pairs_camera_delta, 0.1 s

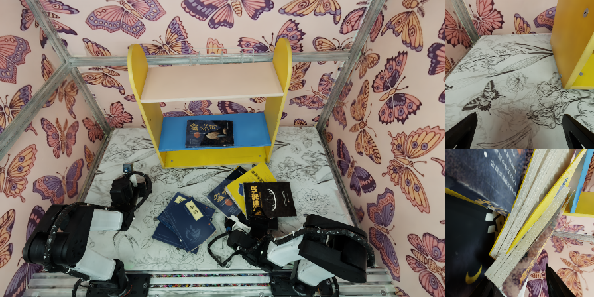R 136 255 868, 18 -50 85, 8 -85 -52, 52. L -362 123 942, -14 -46 87, 99 -5 14, 94. Camera 882, -1 -64 -77

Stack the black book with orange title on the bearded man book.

R: position x=-9 y=-3 z=+10 rotation rx=-0.3 ry=-2.9 rz=+1.7 grip=-2 | L: position x=+0 y=+0 z=+0
